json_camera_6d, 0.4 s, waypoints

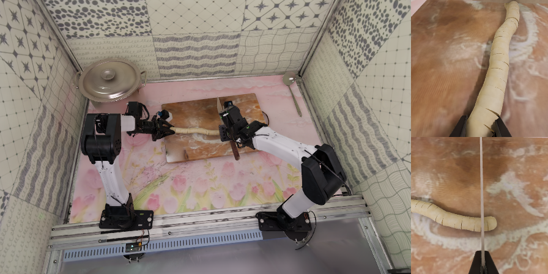R 93 -33 974, -14 -14 98, 98 -18 12, 3. L -156 -33 1073, 84 7 54, 25 83 -49, 26. Camera 944, 2 -51 -86
{"right": {"position": [0.093, -0.033, 0.974], "rotation": [-0.163, -0.974, -0.160, 0.976, -0.183, 0.118], "gripper": 0.003}, "left": {"position": [-0.156, -0.033, 1.073], "rotation": [0.485, -0.548, -0.682, 0.249, 0.833, -0.493], "gripper": 0.026}}

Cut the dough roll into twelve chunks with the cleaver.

{"right": {"position": [0.094, -0.027, 0.983], "rotation": [-0.165, -0.975, -0.150, 0.976, -0.184, 0.118], "gripper": 0.000}, "left": {"position": [-0.156, -0.033, 1.073], "rotation": [0.484, -0.548, -0.683, 0.249, 0.834, -0.493], "gripper": 0.025}}
